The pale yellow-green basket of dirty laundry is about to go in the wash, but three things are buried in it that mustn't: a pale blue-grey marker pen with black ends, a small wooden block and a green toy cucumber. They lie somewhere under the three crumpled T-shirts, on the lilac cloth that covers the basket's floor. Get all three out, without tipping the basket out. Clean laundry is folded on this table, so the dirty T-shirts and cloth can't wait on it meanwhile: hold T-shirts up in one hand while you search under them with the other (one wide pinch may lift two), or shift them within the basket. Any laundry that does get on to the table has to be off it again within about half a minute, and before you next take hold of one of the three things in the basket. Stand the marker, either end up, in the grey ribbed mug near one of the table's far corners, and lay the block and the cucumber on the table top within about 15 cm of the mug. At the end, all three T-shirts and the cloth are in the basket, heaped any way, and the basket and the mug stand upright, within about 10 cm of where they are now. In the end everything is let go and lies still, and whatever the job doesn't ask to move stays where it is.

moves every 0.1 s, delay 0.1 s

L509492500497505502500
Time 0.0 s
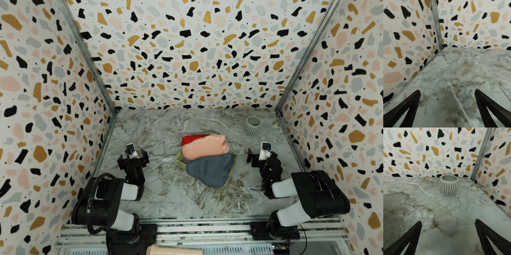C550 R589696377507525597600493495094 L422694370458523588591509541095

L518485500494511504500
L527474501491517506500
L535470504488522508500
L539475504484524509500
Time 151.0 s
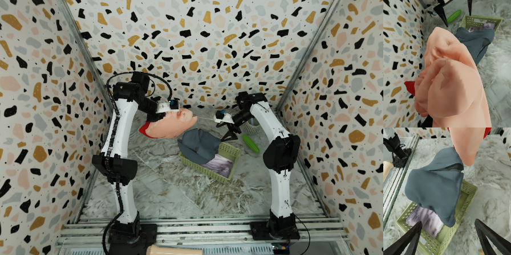C550 R533674384432572483486510598093 L475643385553579530502534406012

R473519490494497501500
R482514492496499500500
R484513495
R486514497
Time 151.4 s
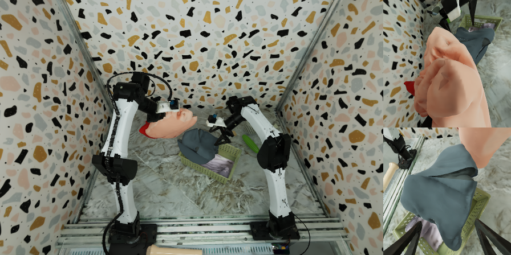C550 R526679381433570477481515597093 L475643385553579530502534406012

R486515496
R488506497
R489499498503502501500
R491497499503502501500
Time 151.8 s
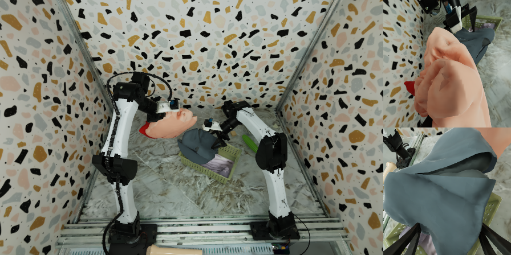C550 R522686380434570475482518597093 L475643385553579530502534406012

R492496497503502501500
R492494497503501501500
R492493496503501501500
R491493497503501501500
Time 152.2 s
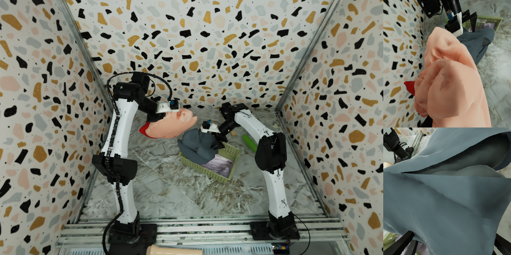C550 R520689379434570475482518597093 L475643385553579530502534406012

R493493496503501501500
R495491497503501501500
R497489497503501501500
R498487498503501501500
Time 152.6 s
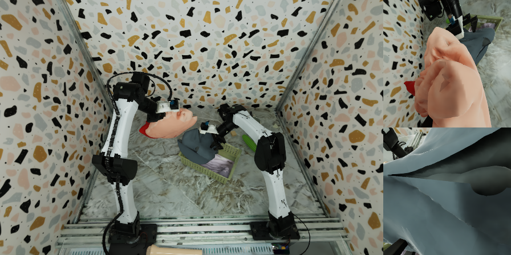C550 R519690379434570475482518597093 L475643385553579530502534406012

R498487497503501501500
R499487497
R499488498
R499492499502501501460
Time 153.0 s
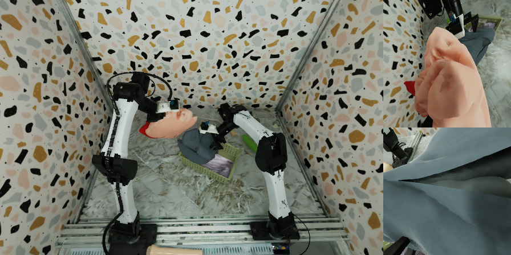C550 R519687378433570477483515597093 L475643385553579530502534406012

R500499500500501500460
R500503500499500500460
R500503501499500500460
R500503501499500500460
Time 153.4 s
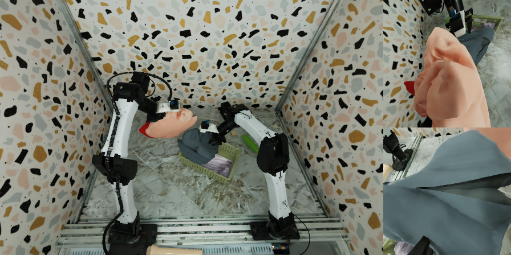C550 R518686378432570478483515597025 L475643385553579530502534406012

R500503501499500500475
R500503501499500500490
R500504502500500499495
R500504502500500499495
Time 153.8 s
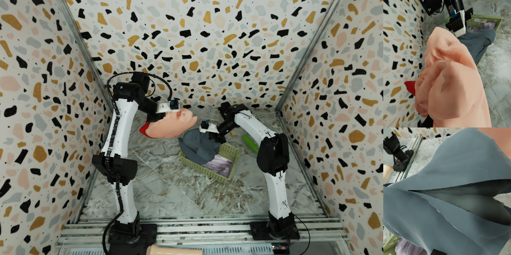C550 R518686378432570477483516597005 L475644385553579530502534406012

R500504502500500499495
R500503502
R500504501
R500504501
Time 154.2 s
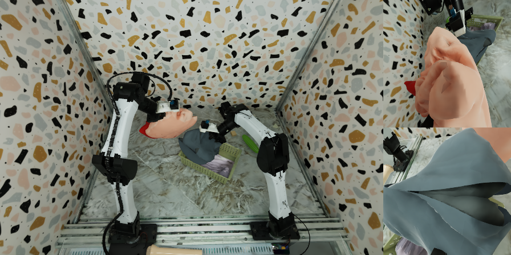C550 R518685378432570477483515597005 L475644385553579530502534406012

R500505501
R500505501
R500504501
R500503501
hold
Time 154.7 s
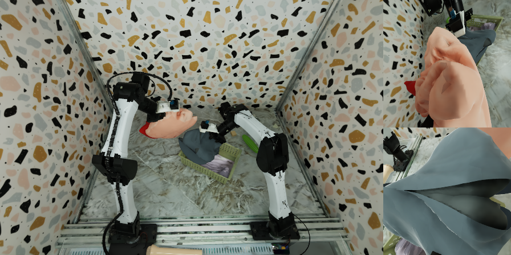C550 R518686378432570477483516597005 L475644385553579530502534406012

hold
R505498495503502494495 L507501499
R510496490505504489495 L513502499
R515492482507506482495 L518502499499500500490
R521485477509508477495 L521499499
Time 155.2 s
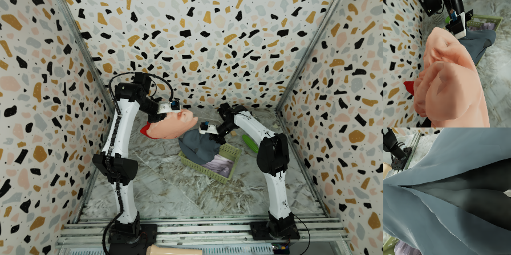C550 R519688376436574479485515598005 L477645385553580528501532405012

R523489475510509473495 L522498499499499500490
R525499474508510472495 L520499500
R519501481505508479495 L514499502
R516497485505507484495 L510502503499497501490
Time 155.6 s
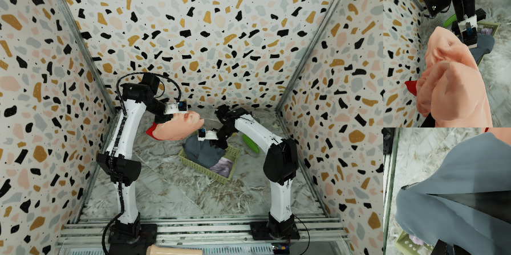C550 R523688369456589489493509599005 L484645383554580527500532405012

R516496485505506485495 L509502505499497501490
R517500481503506485495 L510502506
R517500480502505485495 L510502505
R518501482501505486495 L509502503
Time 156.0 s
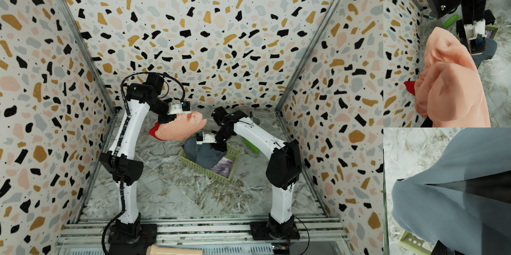C550 R524687367465594497497502600005 L487645383553581526501530405012

R519502482500505487495 L508501504
R520502481500505487495 L509502504500498501490
R520502481500505487495 L510502505
R518500482500504488495 L509502506
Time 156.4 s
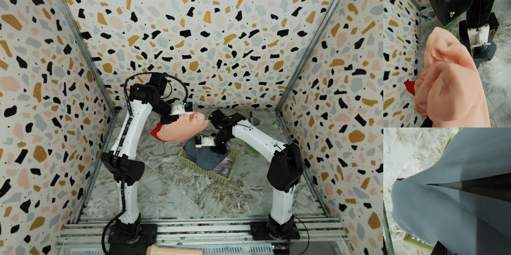C550 R525689365474597500500500600005 L489646383552581525501529404012

R516497485499503492495 L506500506
R515495486498503494495 L503500506
R515494487498503495495 L502499506
R514493487498502496495 L502500506
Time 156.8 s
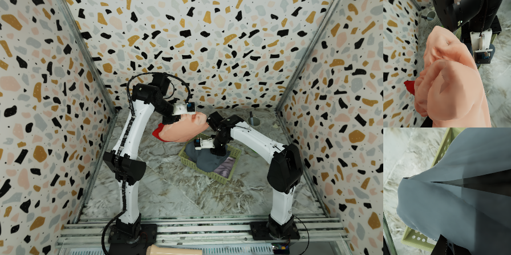C550 R526690364478598502501498600005 L490646383552581525501529404012

R513493487498502497495 L502500506
R512493487497501497495 L501500505
R511493488497501498495 L501500503
R508494491 L500499502
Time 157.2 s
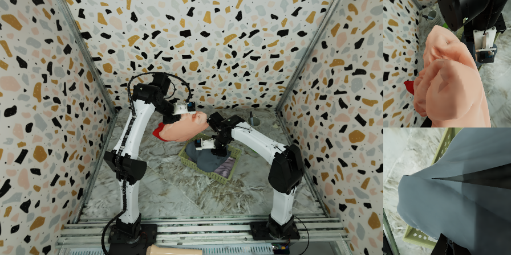C550 R528689362481598501502499600005 L491646384552581526502530404012

R504496495
R501497499
R498498501
R497498502
